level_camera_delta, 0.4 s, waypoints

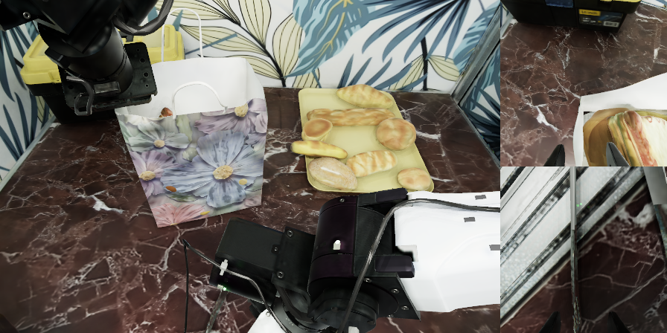R 47 445 107, -12 99 4, -68 -11 73, 35. L -183 259 368, -20 79 58, 95 0 33, 35. Camera 511, 1 74 67, 100 -1 0

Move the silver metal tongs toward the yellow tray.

R504536499495501486499 L500457473514506490501
